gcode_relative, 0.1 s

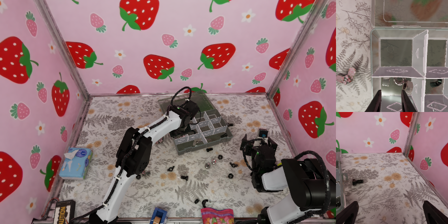R 359 -353 115, 93 -29 -22, -27 -96 12, 96. L 431 12 66, 34 6 -94, 27 -96 3, 30. Camera -124 46 900, 64 1 -77, 0 -100 -2

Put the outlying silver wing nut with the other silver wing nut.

T2 G91 G1 X-4.6 Y3.1 Z14.5 A0.2 B0.5 C-1.7 S29.3
